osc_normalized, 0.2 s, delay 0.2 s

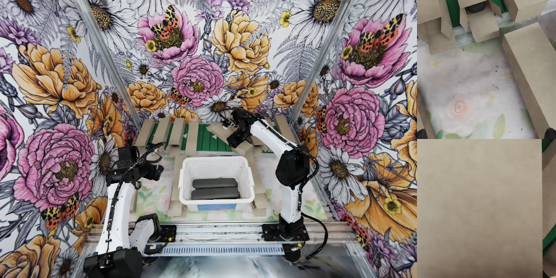R 419 -103 170, 34 17 -92, 66 -74 10, 70. L 243 311 200, 64 -13 -76, -32 -94 -10, 94. Camera -176 30 853, 67 2 -74, 0 -100 -3

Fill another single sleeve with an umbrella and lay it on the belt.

[0.106, 0.159, -0.147, 0.017, -0.035, -0.289, -0.34, -0.015, 0.294, -0.127, 0.016, 0.092, 0.267, -1.00]
